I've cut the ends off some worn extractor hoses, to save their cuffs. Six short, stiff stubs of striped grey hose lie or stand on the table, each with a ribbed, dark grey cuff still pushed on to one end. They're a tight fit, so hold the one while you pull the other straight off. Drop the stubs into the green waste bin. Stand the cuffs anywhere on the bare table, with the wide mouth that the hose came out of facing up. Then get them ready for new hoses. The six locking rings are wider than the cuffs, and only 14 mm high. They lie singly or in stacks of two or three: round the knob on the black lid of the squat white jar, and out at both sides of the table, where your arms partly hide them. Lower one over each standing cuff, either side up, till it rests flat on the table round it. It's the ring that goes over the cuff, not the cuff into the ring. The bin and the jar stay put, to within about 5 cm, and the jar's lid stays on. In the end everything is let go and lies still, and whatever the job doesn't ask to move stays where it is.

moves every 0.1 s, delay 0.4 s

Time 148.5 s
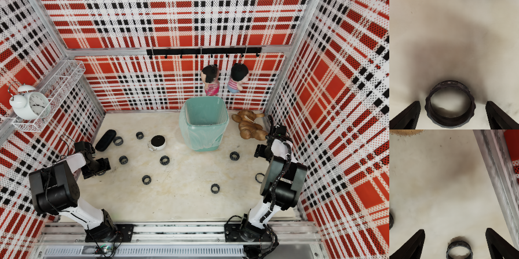C551 R589711369510596525592500462080 L365725358488596524590501543080

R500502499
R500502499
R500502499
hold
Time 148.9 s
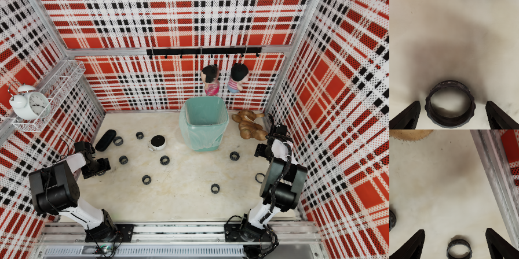C551 R589709369511596526592500462080 L365725358488596524590501543080

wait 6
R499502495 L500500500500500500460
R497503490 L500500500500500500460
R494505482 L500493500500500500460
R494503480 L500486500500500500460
